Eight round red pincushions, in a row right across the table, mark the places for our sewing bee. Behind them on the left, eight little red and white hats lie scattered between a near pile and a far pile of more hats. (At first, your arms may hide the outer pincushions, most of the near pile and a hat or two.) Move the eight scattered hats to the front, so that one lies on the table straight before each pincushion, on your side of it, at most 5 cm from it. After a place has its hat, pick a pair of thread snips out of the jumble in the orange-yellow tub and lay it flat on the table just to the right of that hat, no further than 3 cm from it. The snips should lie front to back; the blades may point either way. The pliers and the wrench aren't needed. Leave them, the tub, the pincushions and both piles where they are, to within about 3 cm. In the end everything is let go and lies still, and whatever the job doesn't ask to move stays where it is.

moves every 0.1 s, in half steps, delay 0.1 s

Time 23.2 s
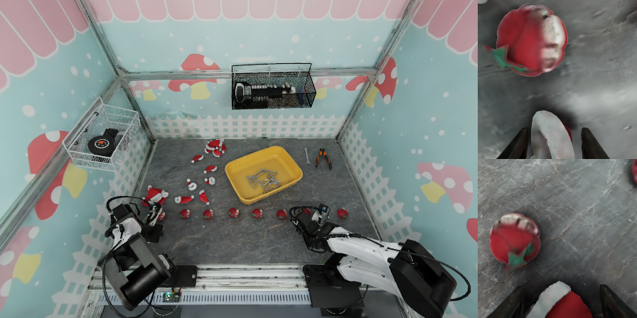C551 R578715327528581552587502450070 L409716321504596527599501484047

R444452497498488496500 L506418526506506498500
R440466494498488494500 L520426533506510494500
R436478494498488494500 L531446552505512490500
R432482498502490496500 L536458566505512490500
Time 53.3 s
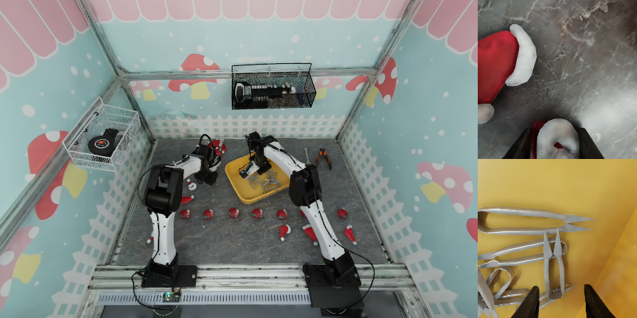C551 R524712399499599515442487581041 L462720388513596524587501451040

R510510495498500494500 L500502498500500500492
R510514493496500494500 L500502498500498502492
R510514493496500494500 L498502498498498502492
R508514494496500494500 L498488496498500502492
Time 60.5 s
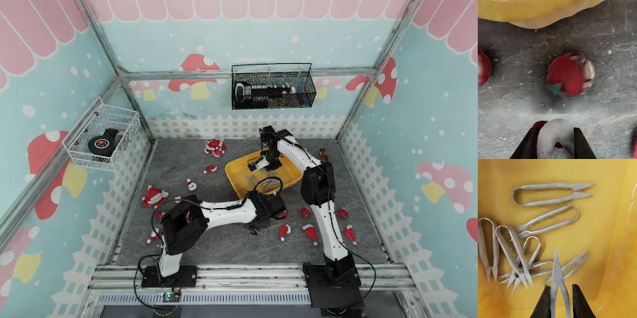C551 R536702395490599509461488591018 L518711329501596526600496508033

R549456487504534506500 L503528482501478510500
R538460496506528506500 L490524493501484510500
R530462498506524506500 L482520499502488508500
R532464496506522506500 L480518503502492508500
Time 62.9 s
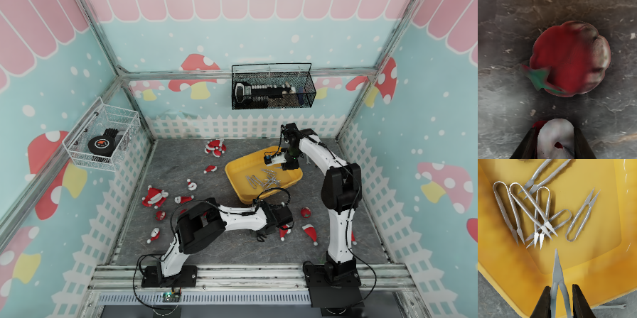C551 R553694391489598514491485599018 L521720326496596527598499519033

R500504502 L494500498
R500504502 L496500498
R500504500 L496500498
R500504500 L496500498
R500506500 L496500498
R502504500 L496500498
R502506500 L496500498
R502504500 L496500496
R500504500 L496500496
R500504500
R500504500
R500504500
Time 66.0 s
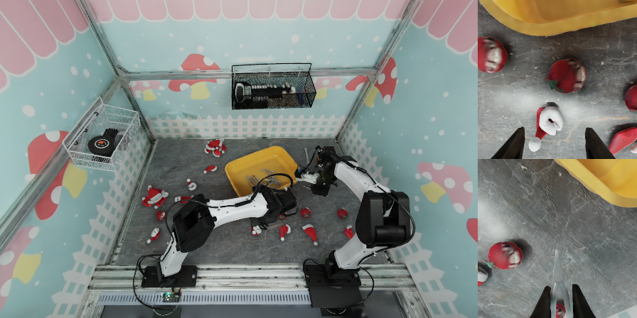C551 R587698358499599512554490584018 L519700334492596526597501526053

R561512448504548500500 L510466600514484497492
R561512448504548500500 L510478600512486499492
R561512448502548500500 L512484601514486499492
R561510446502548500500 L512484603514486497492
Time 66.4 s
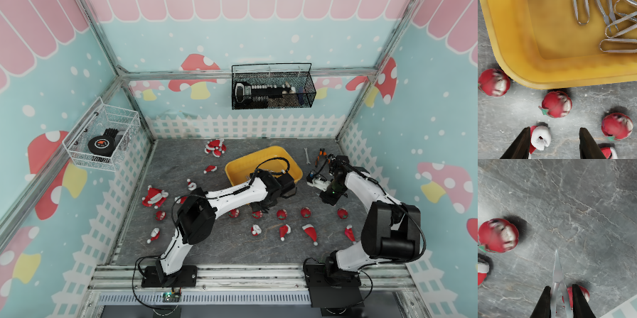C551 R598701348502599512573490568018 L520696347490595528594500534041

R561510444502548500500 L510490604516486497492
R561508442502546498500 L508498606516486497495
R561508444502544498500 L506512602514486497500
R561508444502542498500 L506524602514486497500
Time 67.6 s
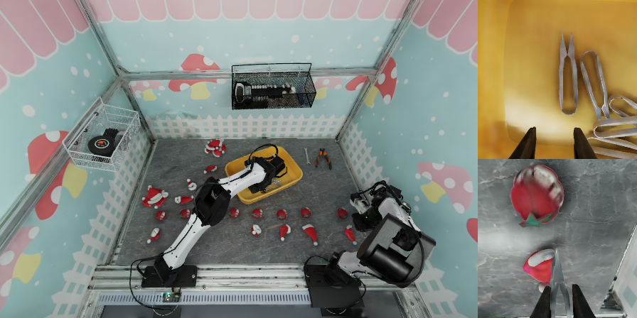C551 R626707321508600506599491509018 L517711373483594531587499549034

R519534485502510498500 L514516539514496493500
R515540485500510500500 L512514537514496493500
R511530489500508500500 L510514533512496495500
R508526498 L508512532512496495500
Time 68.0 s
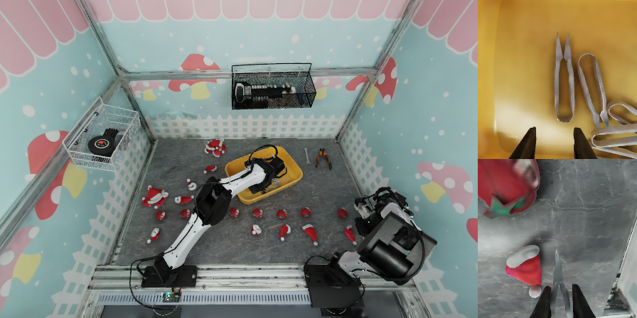C551 R629712318509600505600491502018 L518713375484593532587498549034

R504524500 L508508532512496495500
R500528498 L508506532512496495500
R500526496 L510502531512496495500
R500522496 L510502529512496495500
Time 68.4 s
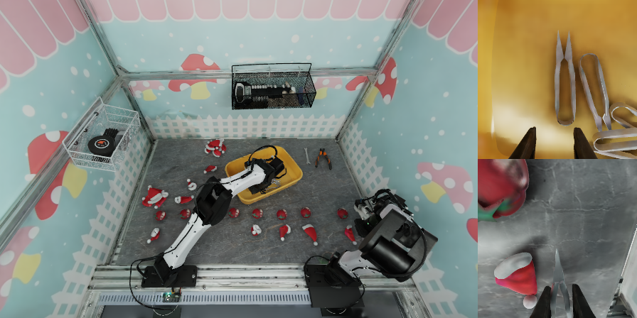C551 R630715318510599506600490502018 L518714375484593532587497549034

R500520498 L510502525510498495500
R500522496 L509498521508498496500
R498520496 L507494514506500498500
R498516496 L506492508
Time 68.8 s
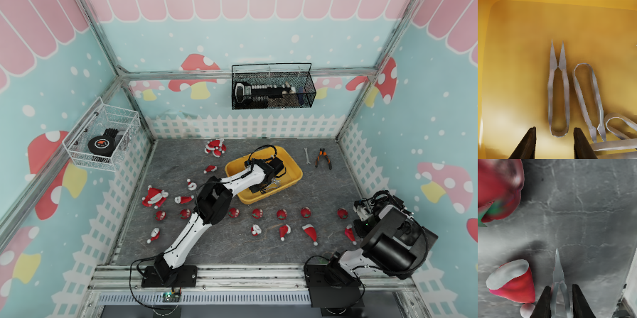C551 R630718318510599506599490501018 L518715378485592536586494550034

R498510496 L504494502
R498508496
R496508494
R496508494
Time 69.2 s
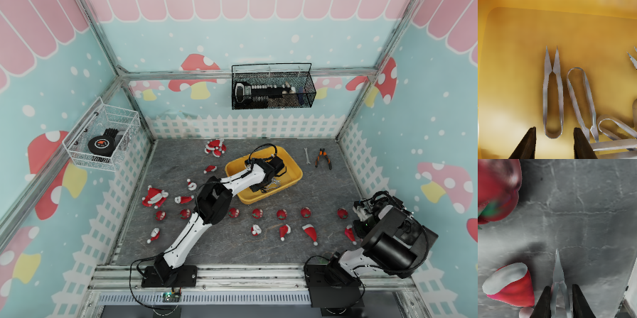C551 R630718318511599506599489501018 L519714379486592537586493550034

R496506494
R498504496
hold
hold
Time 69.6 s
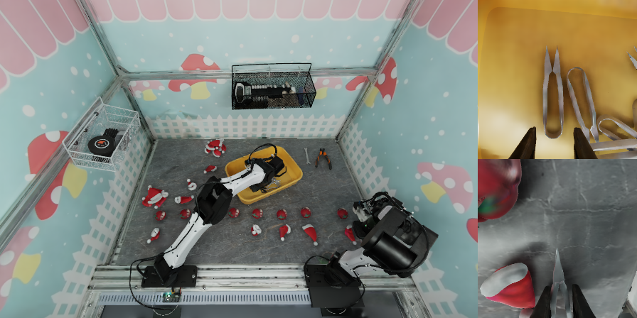C551 R630719318510599505599490501018 L519714379486592537586493550034

hold
R498500500500500500514 L498508500498500500500
L498514502496500498500
L498520502
R500500500500500500493 L498522504496500496500
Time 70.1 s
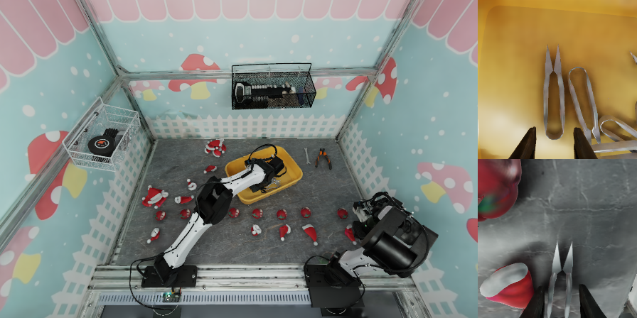C551 R630719318510599505600490501031 L519715379485592536586494550034

L498520506496500496500
L496522506
R500480500500500500504 L496522504
R500462500 L498520502
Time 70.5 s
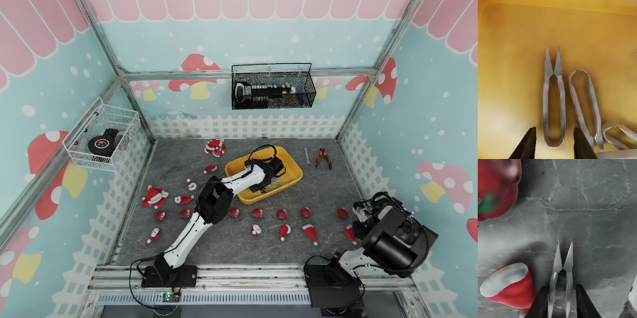C551 R630719317510599505600490501025 L518717380485592536586494551034

R500434502 L498518502
R504408506 L498518500
R504398504 L496518498
R498402496 L496518498
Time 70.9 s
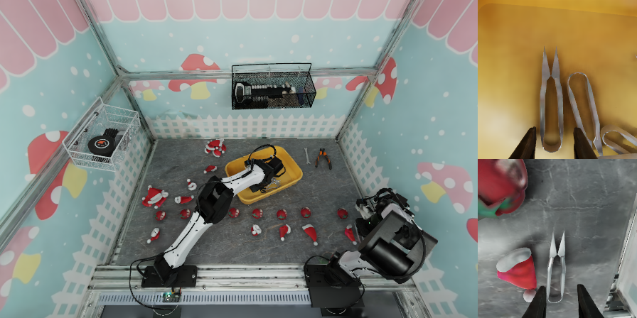C551 R631708319511599507599489501028 L519717380486592537586493550034

R489420491 L496518496
R487434489494500504500 L496518496
R489458489 L496516496496500498495
R493472490 L496514498496500498495
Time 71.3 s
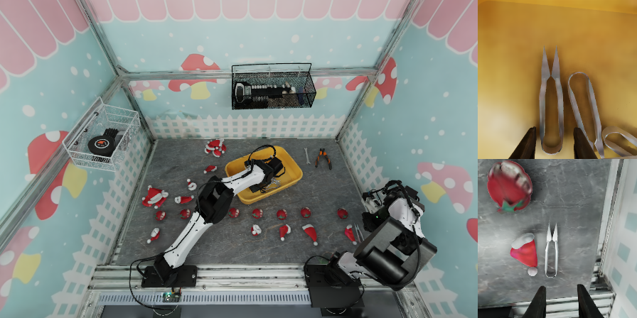C551 R630699319510599506599490501028 L519719380486592536586494550033

R496482492 L498508498498500498493
R500482498 L500506498498500498495
R502482500 L500506498498500498492
R504480502 L502506498498500498495
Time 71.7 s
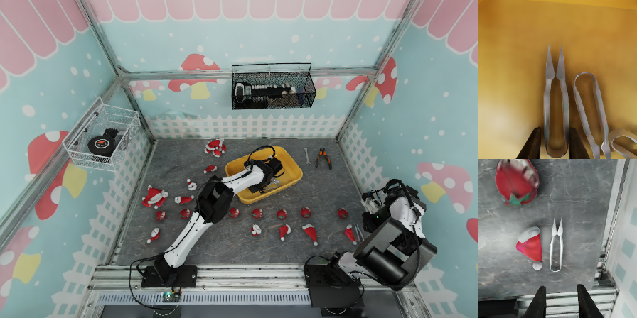C551 R629699317508600504600492501028 L518719380485592535586495550023

R506482502 L502506498498500496493
R504488502 L502506500498500496494
L502508500498500496495
L502508500498500496495
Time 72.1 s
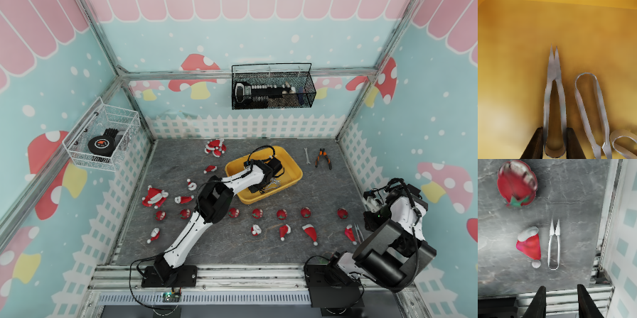C551 R629696318509599505600491501028 L518719380485592535586495550021

L502508500498500496506
L504508498
L502496498
L502484498
L502464498
L504444500
L504426496494512496500
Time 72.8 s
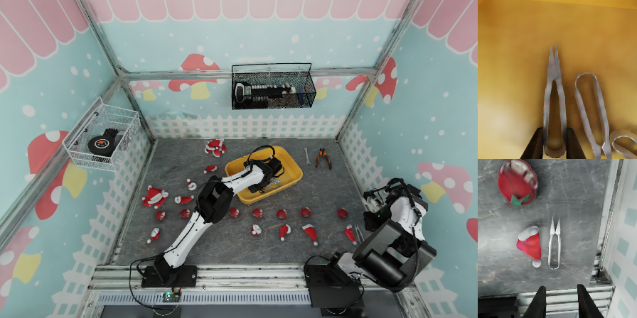C551 R629696318509599505600491501028 L518718380485593534586495550021

L504414494492526498500
L499418486488536501500
L495416482486542501500
L497410480486546499500
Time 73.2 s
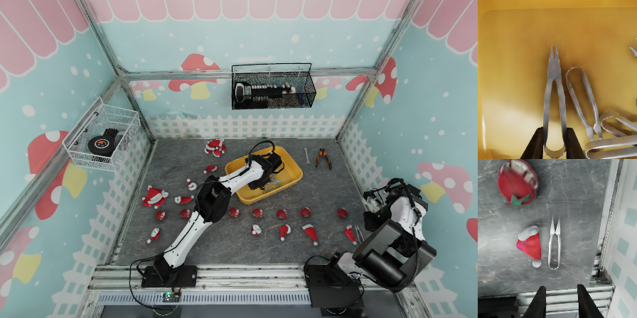C551 R629696318509599505600491501028 L518713379488595528592500539021

L499400480488548497500
L503406486496536494500
L503408484498532494500
L501416482498528494500
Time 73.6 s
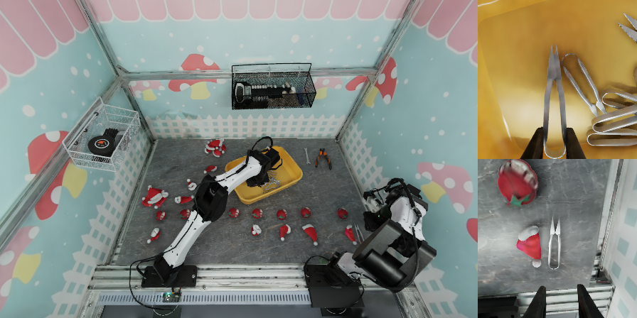C551 R629696318509599505600491501028 L517708376492597522598503521021

L501418484498526494500
L501420486500522492500
L501420490502520492500
L499422490502518492500
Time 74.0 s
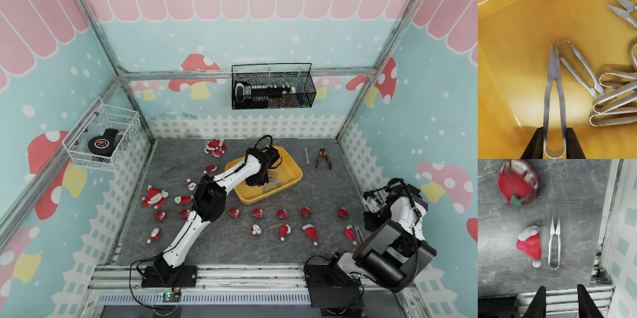C551 R629696318509599505600491501028 L517705374494598518599504510021

L499422490502516492500
L499422490502514492500
L502426492506510492500
L502432496508506492500
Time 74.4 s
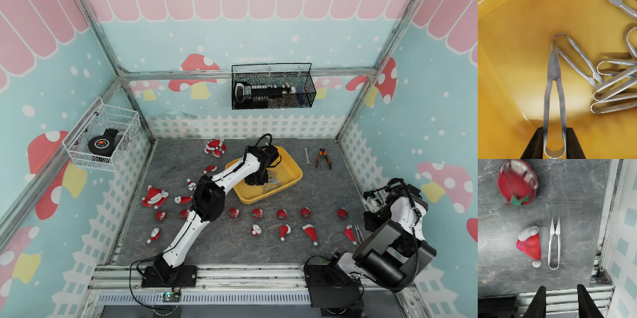C551 R629696318509599505600491501028 L517703372496599515600504503021

L502438496508504492500
L502442498508502494500
L500444498506502494500
L500446498506502494500
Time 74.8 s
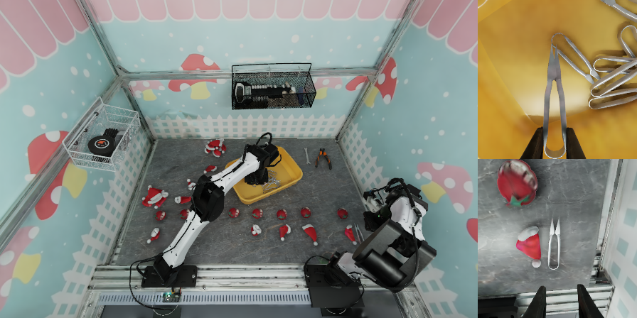C551 R629696318509599505600491501028 L517702372496599515600503501021

L502448500508500494500
L504458502508500494500
L504478502
hold
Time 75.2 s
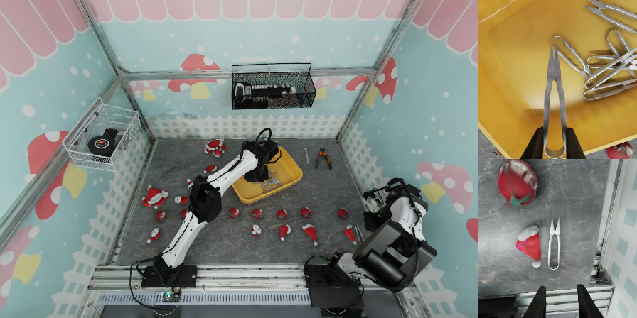C551 R629696318509599505600491501028 L517694372500598519600499501020

L502512500
L500514500
L500512500
L500512500
L500512500
L500512500
L500512500
L500512500
L498510500
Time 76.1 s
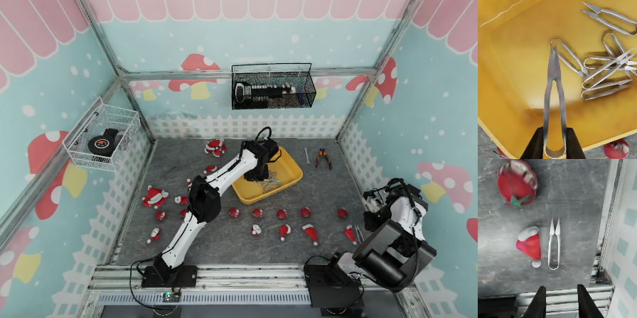C551 R629696318509599505600491501028 L517694372500598519600499501020

L498508500
L498508500
L498506500
L500506500
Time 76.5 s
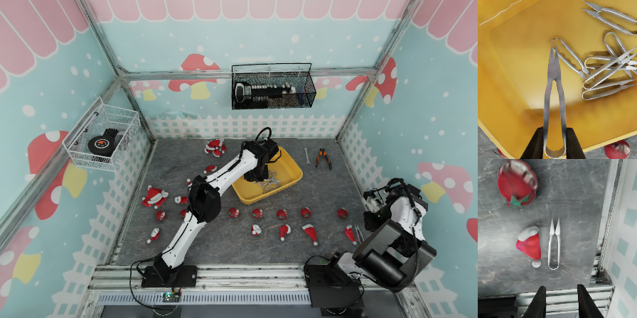C551 R629696318509599505600491501028 L517694372500598519600500501020

L500506500
L500506500
R485498511502502500500 L483502491
R467494522502506500500 L467498480
R446490535504510502500 L446484465502500498500
R430490542504516504500 L440444468513500489500
R424492541504524506500 L440420476521500483500
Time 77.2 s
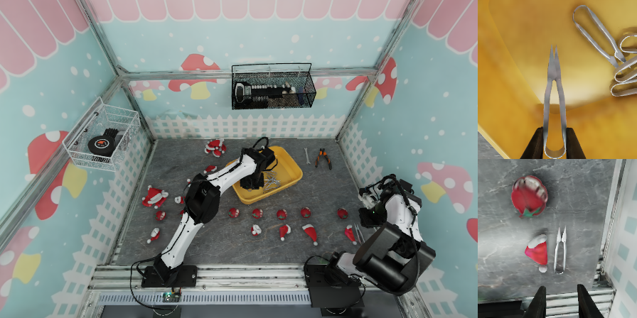C551 R623695323511599508599489501028 L508702364493599511600507501020

R424492541504528506500 L441422484523500483500
R426490541504532506500 L441442482519502487500
R428490542504534506500 L436460476515502489500
R431488546506534504508 L434472472515502491500
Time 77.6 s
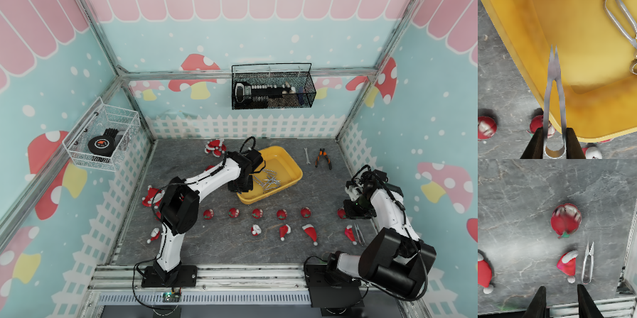C551 R610694331508599510600492494028 L496696358496598517600503502020

R431490548506536504508 L434474472515502489500
R431496546504536504505 L436476474517502489500
R433498548504538504500 L436478476517504489500
R433500548506538504500 L436482474517504491500
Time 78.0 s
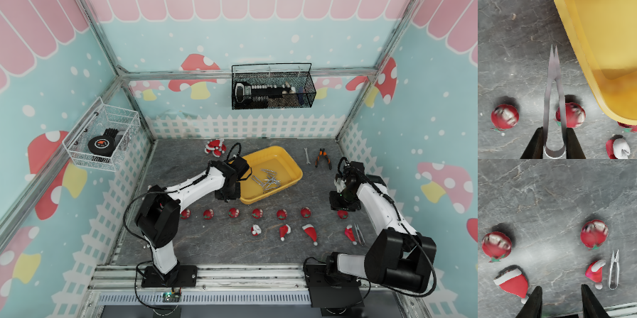C551 R599693338507599512599494485035 L485697351497598519600502503020

R435500552506538504500 L436484474517504491500
R433498552508536504500 L436486472517504491500
R433496556510536501500 L436488472515504491500
R431496556510536501500 L436490472515504491500
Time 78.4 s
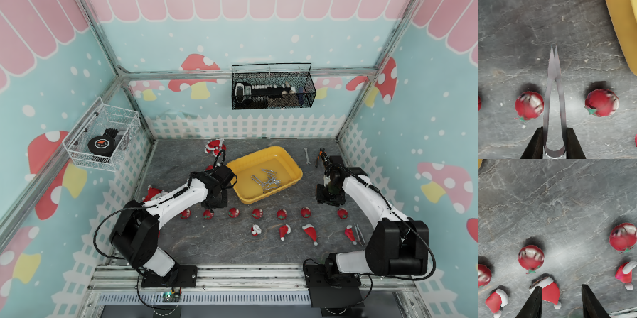C551 R585693345507599513596497471036 L471698343499597523600501503020

R431496556510536501500 L436492472515504491500
R433496556510536501500 L436494470516504493500
R433496554510536501500 L438494468514506493500
R431496552510536501500 L438494468514506493500
